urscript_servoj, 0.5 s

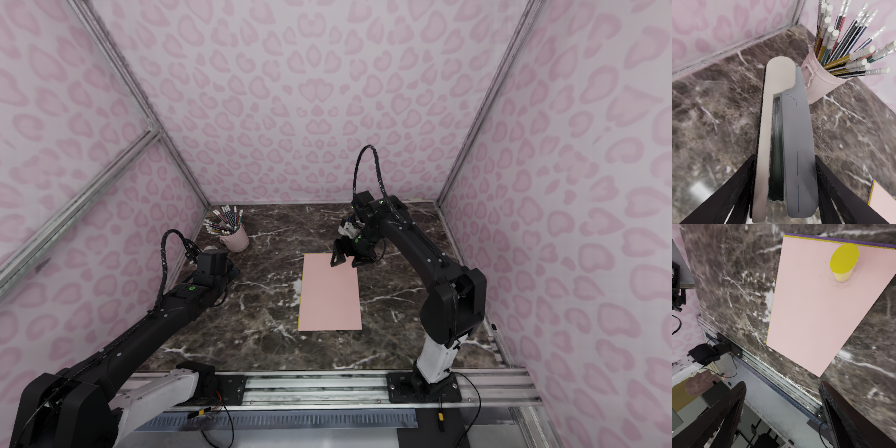R joints 22 105 101 -81 -29 10, 298 -88 193, -12 48 -87, 23 -84 -50, 73. L joints -11 66 37 -18 -26 -49, 319 318 120, 67 31 -68, 63 -72 29, 54. Camera -47 -60 802, 64 0 -77, -1 -100 0
servoj([0.3916, 1.8291, 1.7657, -1.4107, -0.5011, 0.1719]) # right
rq_move(46) # right
servoj([-0.1962, 1.1604, 0.6495, -0.3201, -0.4512, -0.8471]) # left
rq_move(98) # left

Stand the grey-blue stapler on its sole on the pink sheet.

servoj([0.4409, 1.9038, 1.8513, -1.4121, -0.4940, 0.2245]) # right
servoj([-0.4664, 1.0679, 0.6163, -0.4075, -0.4786, -1.1210]) # left
rq_move(128) # left
